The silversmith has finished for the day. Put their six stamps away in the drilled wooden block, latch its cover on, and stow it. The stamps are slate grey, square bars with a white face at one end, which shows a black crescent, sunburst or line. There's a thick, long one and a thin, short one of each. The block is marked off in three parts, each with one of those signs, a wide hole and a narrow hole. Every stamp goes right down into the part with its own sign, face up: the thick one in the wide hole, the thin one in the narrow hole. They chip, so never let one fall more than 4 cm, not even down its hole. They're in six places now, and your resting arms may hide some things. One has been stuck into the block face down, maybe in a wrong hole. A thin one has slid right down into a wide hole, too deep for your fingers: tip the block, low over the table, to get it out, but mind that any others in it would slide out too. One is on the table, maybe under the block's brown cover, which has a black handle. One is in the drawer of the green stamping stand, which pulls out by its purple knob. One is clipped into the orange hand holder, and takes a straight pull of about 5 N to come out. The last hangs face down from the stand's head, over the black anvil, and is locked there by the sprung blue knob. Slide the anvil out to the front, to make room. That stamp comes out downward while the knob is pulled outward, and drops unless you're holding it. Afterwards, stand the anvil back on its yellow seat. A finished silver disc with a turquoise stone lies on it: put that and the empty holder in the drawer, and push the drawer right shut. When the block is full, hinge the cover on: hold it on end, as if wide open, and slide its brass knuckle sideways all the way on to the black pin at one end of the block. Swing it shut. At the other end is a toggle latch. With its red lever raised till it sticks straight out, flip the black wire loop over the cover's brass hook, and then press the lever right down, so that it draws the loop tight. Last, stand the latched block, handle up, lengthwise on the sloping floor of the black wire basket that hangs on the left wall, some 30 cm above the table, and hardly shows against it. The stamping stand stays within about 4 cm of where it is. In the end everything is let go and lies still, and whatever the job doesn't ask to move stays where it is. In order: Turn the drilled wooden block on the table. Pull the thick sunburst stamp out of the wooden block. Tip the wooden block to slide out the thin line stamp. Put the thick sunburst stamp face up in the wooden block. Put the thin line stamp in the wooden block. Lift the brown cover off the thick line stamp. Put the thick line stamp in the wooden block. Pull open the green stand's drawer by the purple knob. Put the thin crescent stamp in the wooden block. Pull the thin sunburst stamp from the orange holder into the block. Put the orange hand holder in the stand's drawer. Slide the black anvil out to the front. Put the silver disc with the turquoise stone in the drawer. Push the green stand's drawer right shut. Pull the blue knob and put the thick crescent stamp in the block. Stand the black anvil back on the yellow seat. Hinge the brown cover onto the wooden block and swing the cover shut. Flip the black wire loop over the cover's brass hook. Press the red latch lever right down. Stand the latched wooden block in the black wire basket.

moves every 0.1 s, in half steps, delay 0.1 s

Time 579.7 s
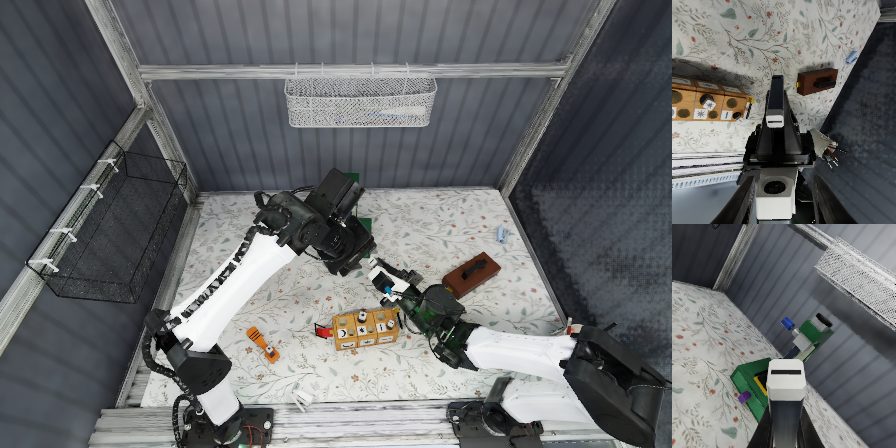C550 R523664357445499584568442544017 L516643345554582522570443542040

R496460498509498510490
R502476501506500507490
R502490501
hold
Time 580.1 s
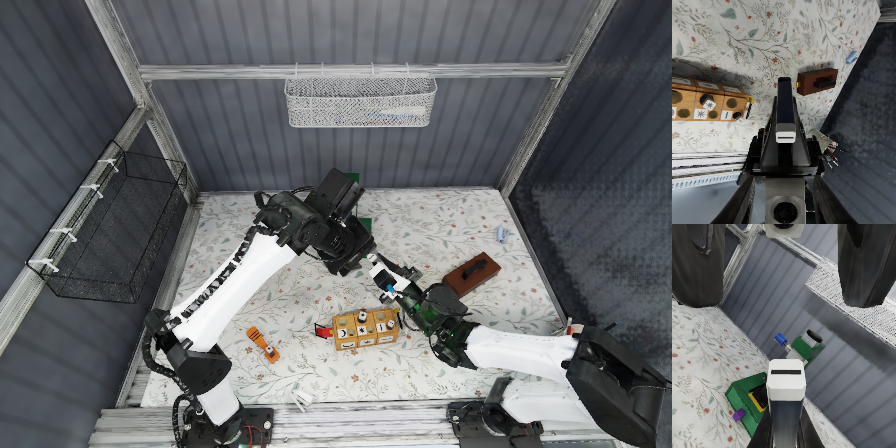C550 R522659356444492583571443542017 L516643345554582522570443542040

hold
R502504501
R502504501
R502504501
R502504501
R502504501
R502504501
R502504501
hold
R500504500 L508514512
R500504500 L515526522
R500504500 L520536530
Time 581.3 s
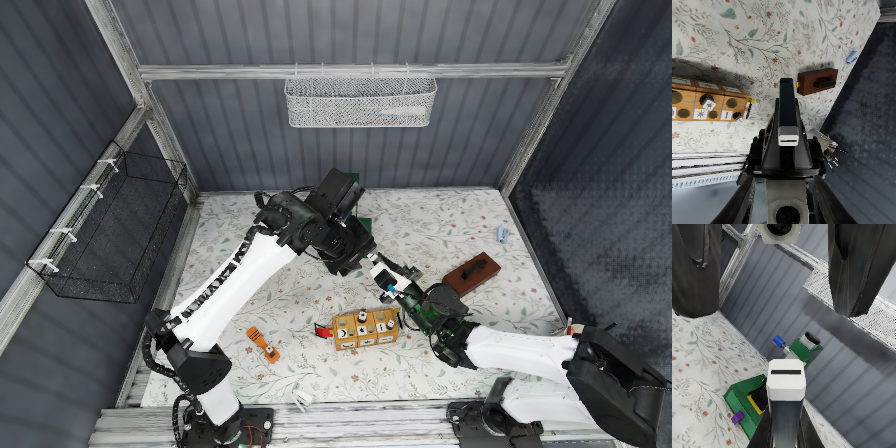C550 R522658356444491583571443542017 L517643346554582522570443542040

R500504500 L519540532
R500504500 L513532525497498501500
L511524520
L507520518
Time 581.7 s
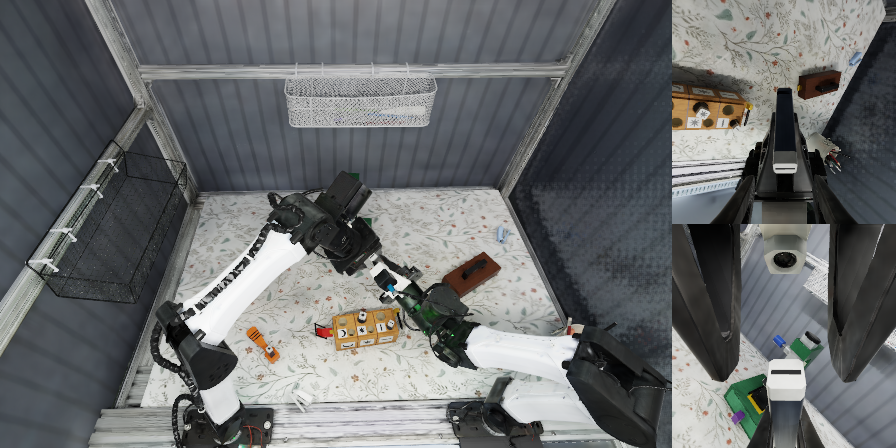C550 R522658356444492583571443542017 L520648348553582521571444542040

L505520518
L505524518
L505526518
L505526519
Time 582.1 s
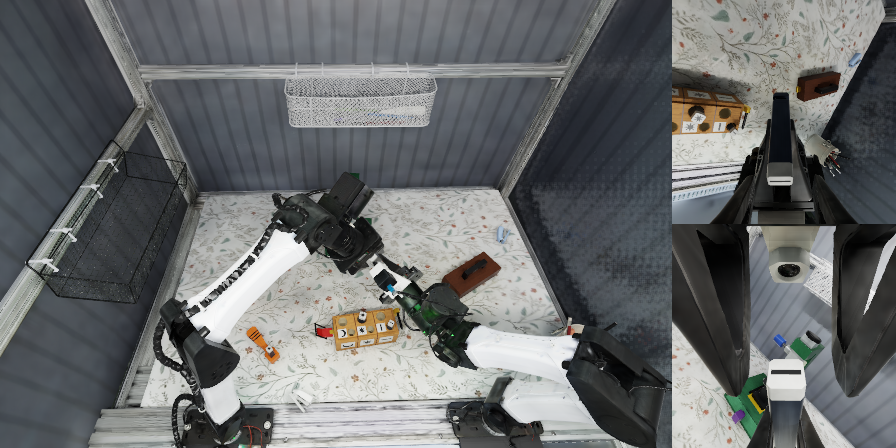C550 R522658356444492583571443542017 L521649350553582521571443542040

L504524517
L501518513
L500514511
L499512508
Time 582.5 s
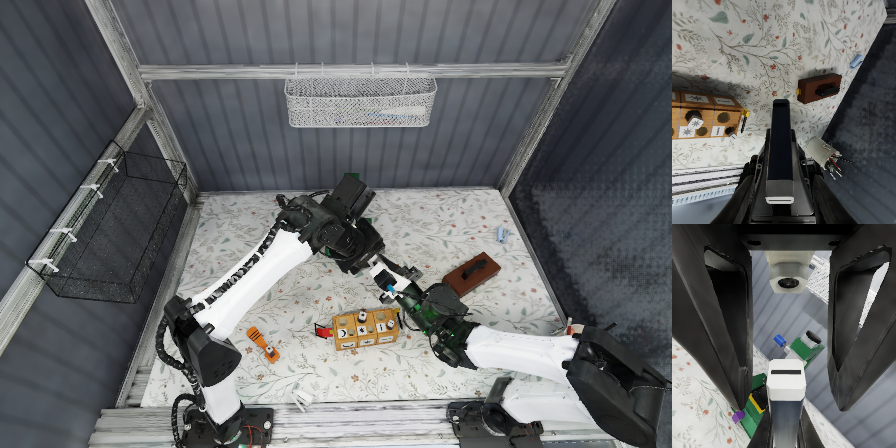C550 R522658356444492583571443542017 L522651351553582521571443542040

L497512507
L497512507498500499491
L497512507498500499491
L498508506498500499482
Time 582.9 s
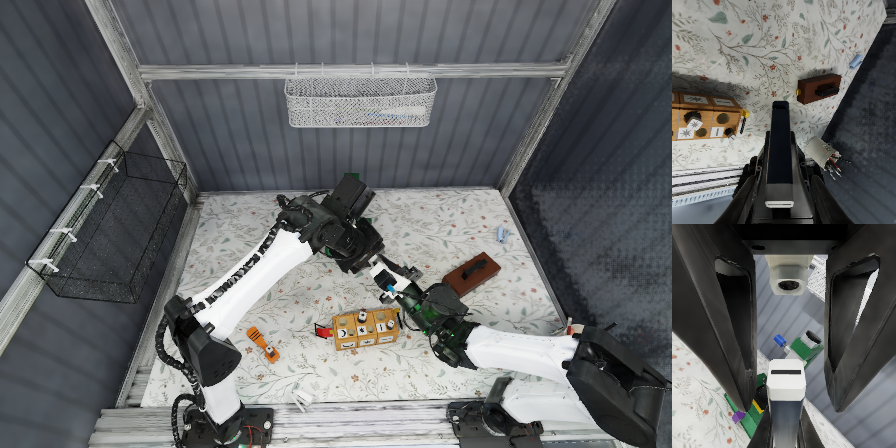C550 R522658356444492583571443542017 L522652351553582521571443542036

L499502502500500500482
L500500500500500500483
L500500500500500500488
L500500500500500500493
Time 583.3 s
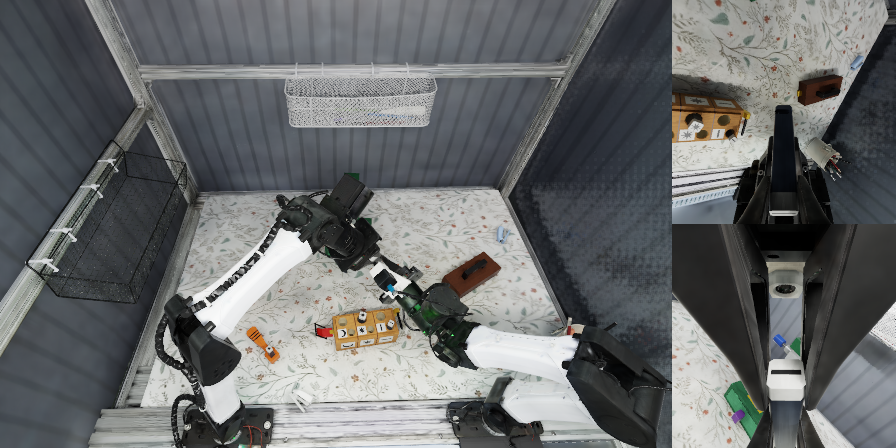C550 R522658356444492583571443542017 L521653352553582521571443542017

L500500500500500500493
L500500500500500500493
hold
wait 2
R500502500498500499524
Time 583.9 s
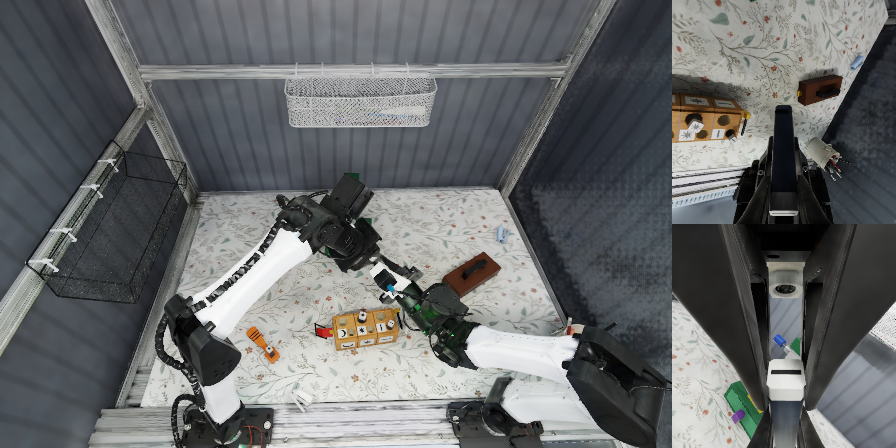C550 R522658356444492583571443542017 L521653352553582521571443542017

R500500500500500500524
R500502500498500499518
R499504502
R499504502
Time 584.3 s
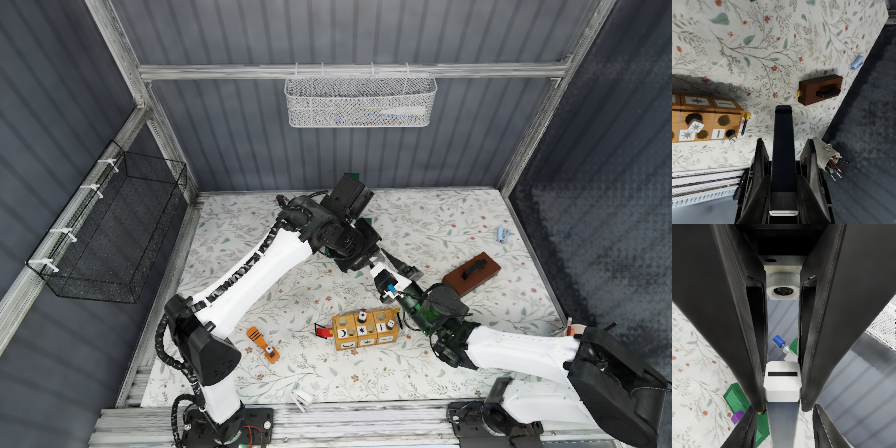C550 R522658356444491583571443542039 L521653352553582521571443542017

R499504502
hold
hold
R522518494
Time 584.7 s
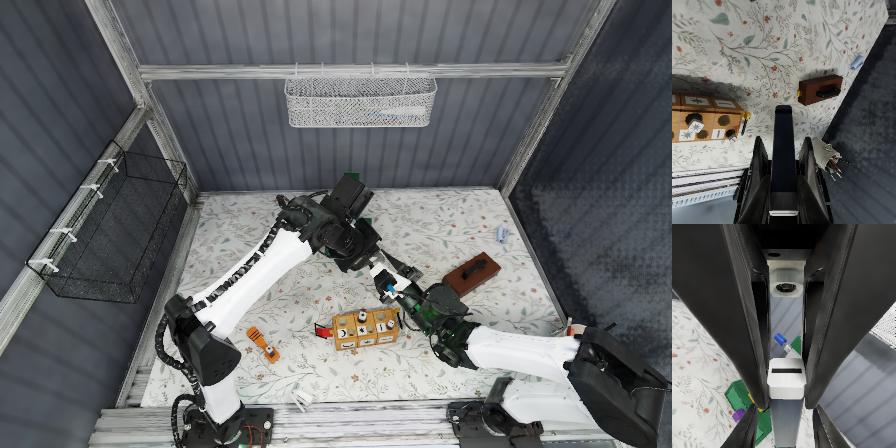C550 R522659356444493583570443542039 L521653352553582521571443542017

R544534489500502500500
R545538487
R559530489493504501500 L503502488493496501490
R569510491485504504500 L503502477487490505490
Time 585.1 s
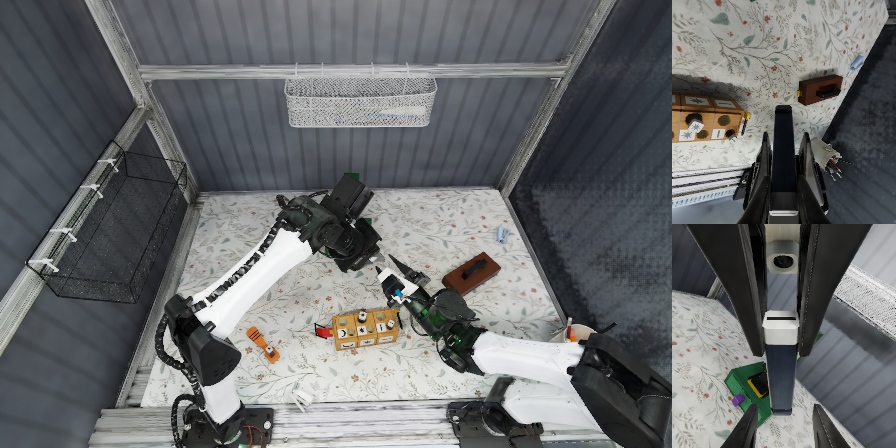C550 R527663355446495584571443542039 L521653352553582521571443542017

R585508489479506504500 L505504469480488506490
R585522489467506501500 L507512468474482509490
R579550493455504494500 L509522469471480511490
R564566497450502489500 L507526473473480512490
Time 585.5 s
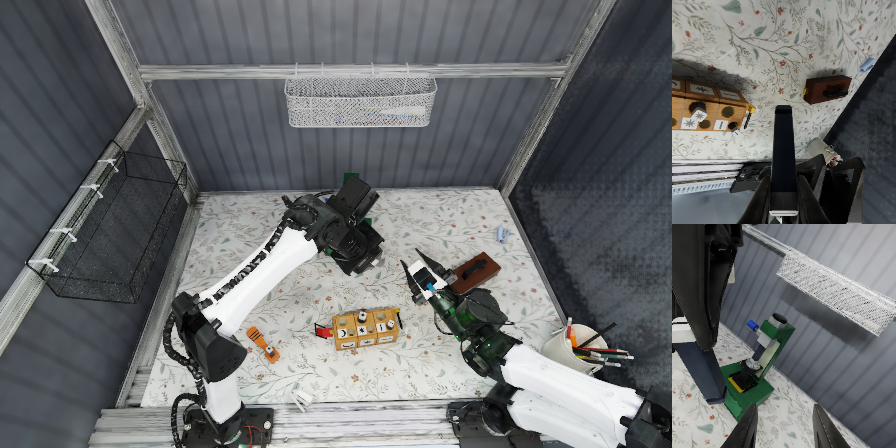C550 R542655354452492587578450539039 L523655350550585516570449551017

R557560499445502491500 L507536473470476513490
R550548500441502496500 L509540469467474516490
R548542501439504500500 L511542465462470516490
R541542500436506501500 L512546466461468516490
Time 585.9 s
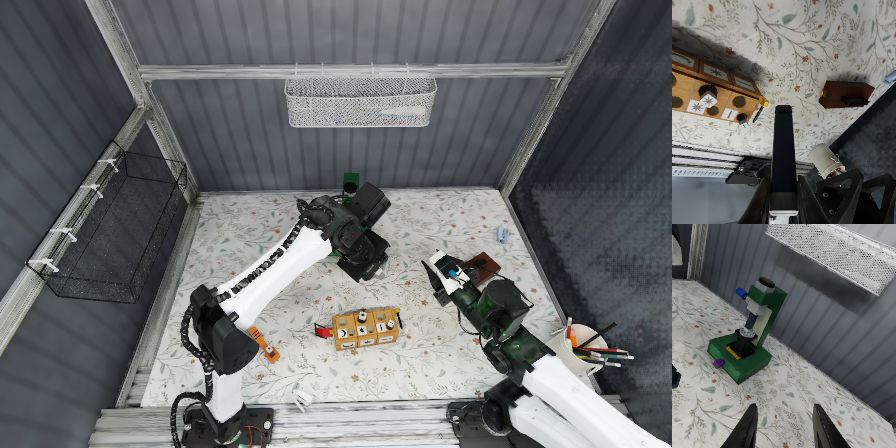C550 R554658356457511590580458543039 L525661347543590508567462564017

R536544498436506503500 L510548463460468517490
R534538497435506504500 L510546461458468517490
R535540500435508504500 L514544458458468517490
R534540497435508504500 L515546456455468518490
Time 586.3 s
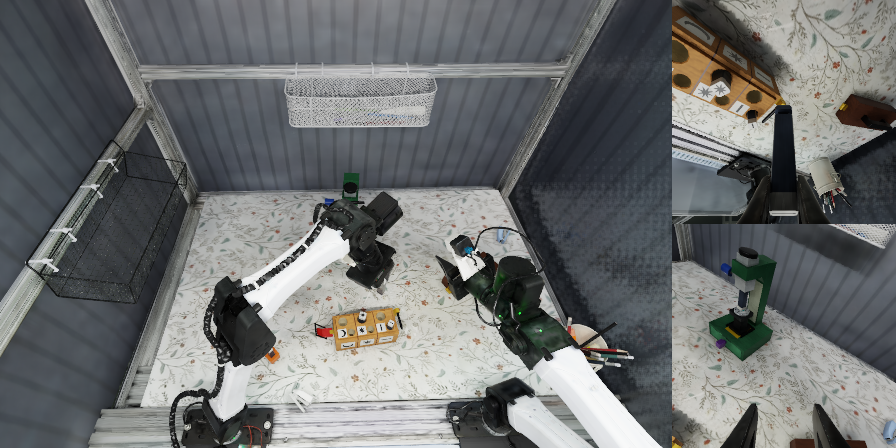C550 R562656357463532587584472546039 L528670345536593498558480579017

R527536494444506504500 L508548462466476514490
R522532490452504505500 L503544468476484509490
R514532489461502505500 L497538472484490506490
R511526490468502504500 L499528478489494504490
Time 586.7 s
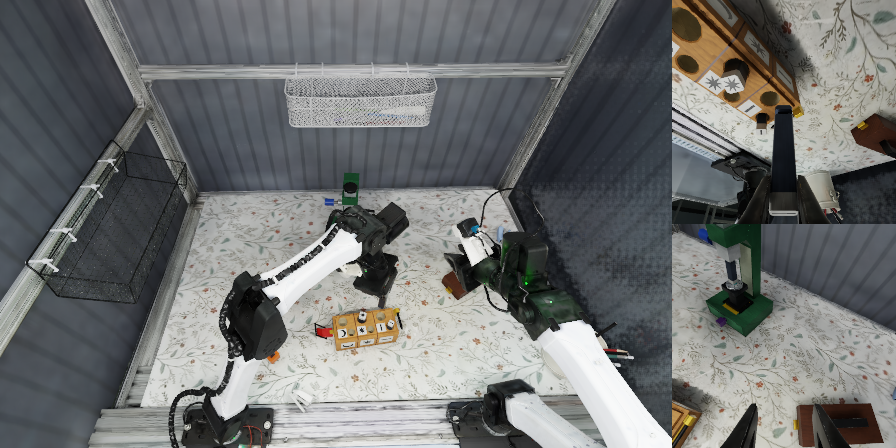C550 R567659359467553578587485547039 L529679342531594487550495586017

R506518492475502502500 L503516484494496499490
R502514494482500501500 L503504484
R506512496481500503500 L501496483
R512512498480502502500 L499486482
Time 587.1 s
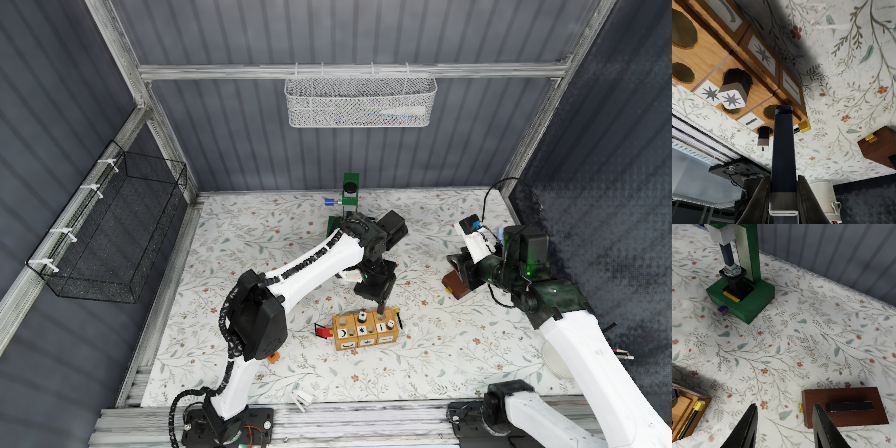C550 R569660358468560573588491546039 L529684342530594486549498587017

R514508502477504503500 L498484484
R515508500477504503500 L497486481
R513510499476502505500 L496486483
R508514497481500503500 L496486485
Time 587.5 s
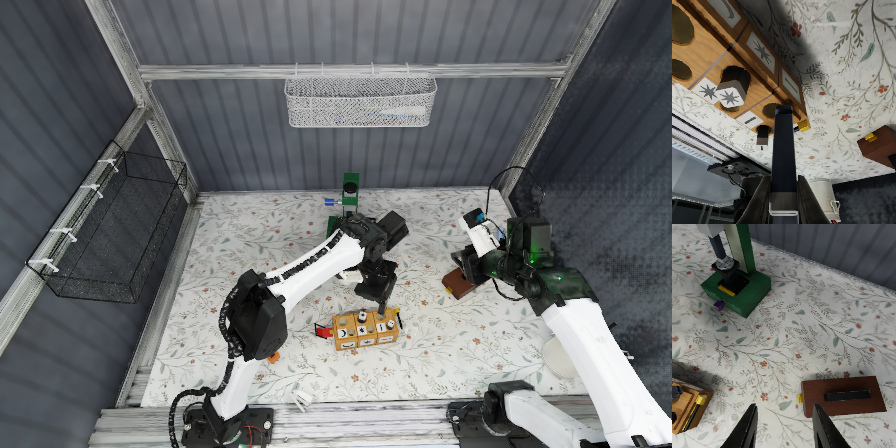C550 R572659359470566569590495544039 L530684341530594485548498588017

R501516494486498503500 L493488491
R494514493490496502500 L493492495
R495510496493498501500 L494498498
R496508498495498502500
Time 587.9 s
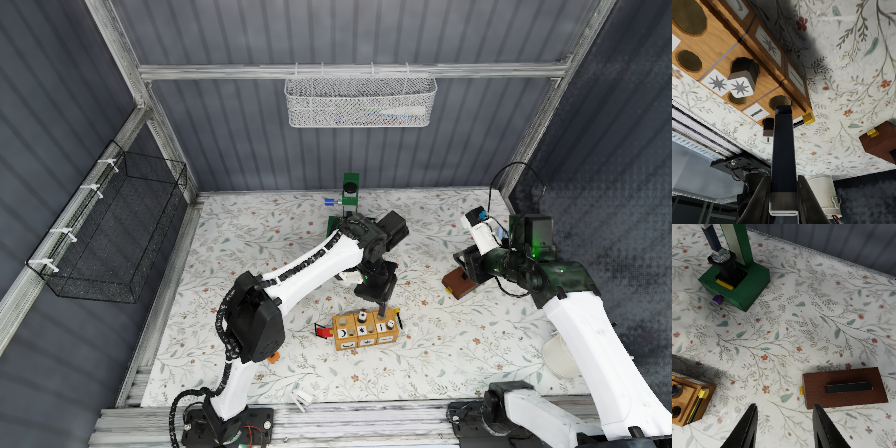C550 R573660359470569566590498543039 L529682340531594485548498588017

R496506500
R496506500
R497504501
hold
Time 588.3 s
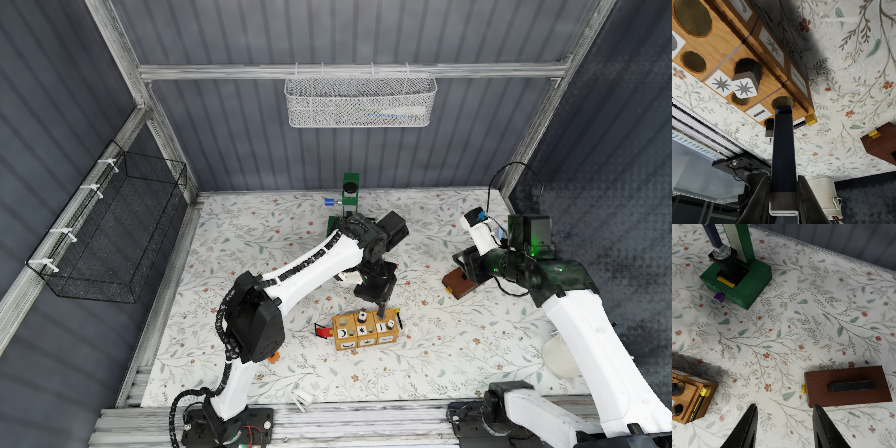C550 R572661359470570564590499543039 L529682339530594485548499588017

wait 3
L502510501498500504490
L502518501
L502520501498500506490
L502516501
L502510501499500502490
L502510501
L501510503
L501512503
L502512501
L502510501
L502510501
L505514504
L507516505498500504490
L507520505
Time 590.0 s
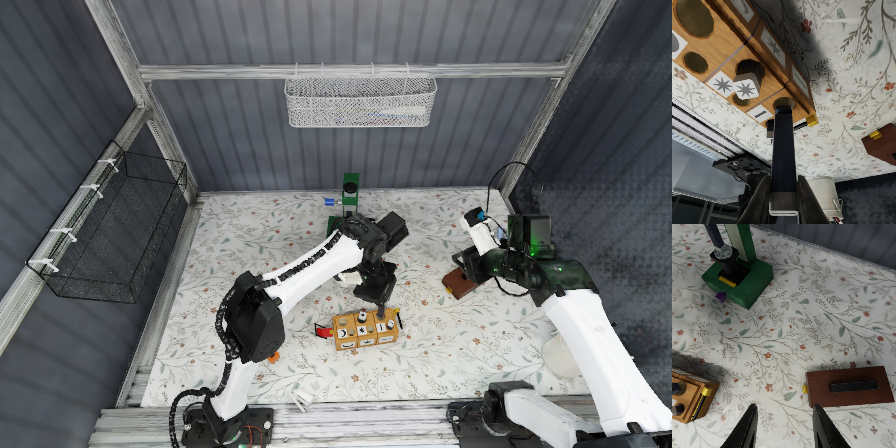C550 R572661359469570564590500544039 L529683339530594484548499588017

L507524505
L505520504498500504490
L503518503498500504490
L504518502
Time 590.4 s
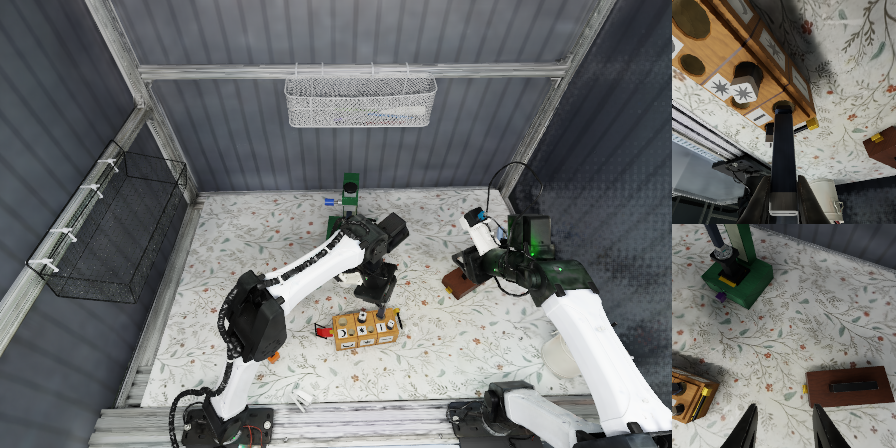C550 R572661359469570564590500544039 L529684339529594484548500588017

L504518502
L503516503
L503514503
L504514502
L504512502
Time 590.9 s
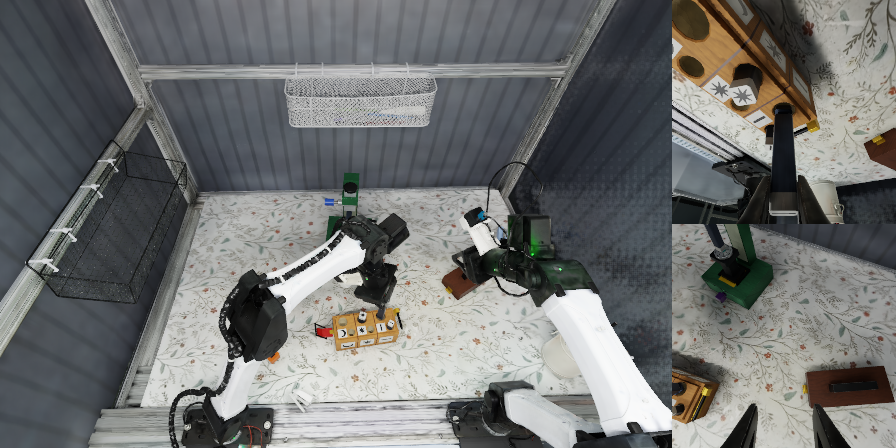C550 R572661359469570564590500544039 L529685339529594483548501588017

L501504503
hold
hold
hold
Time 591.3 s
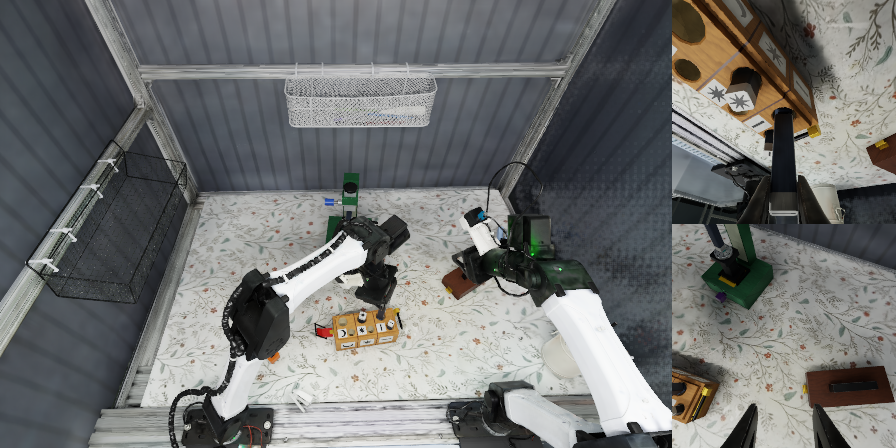C550 R572661359469570564590500544039 L530687340528594482548502588017

hold
hold
hold
hold
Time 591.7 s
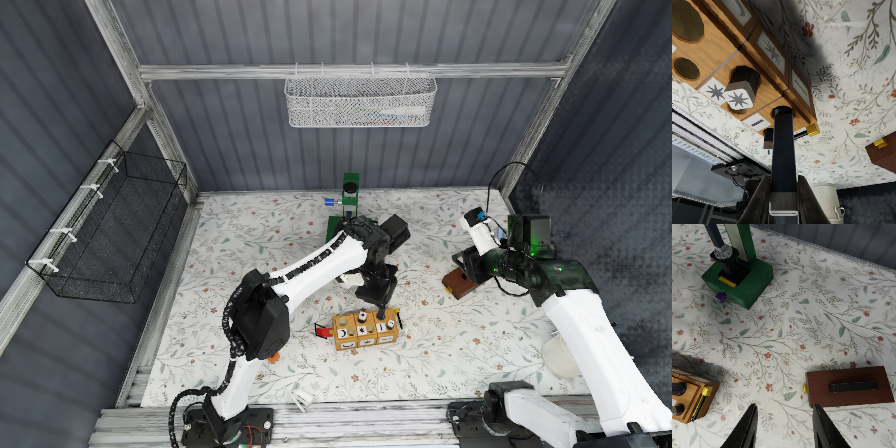C550 R572661359469570564590500544039 L530686340528594483548502588017

hold
L498520499
L497540497501500498490
L497562497503500497490
L496566498507500494490
L498548499508500492490
L500532500508500492490
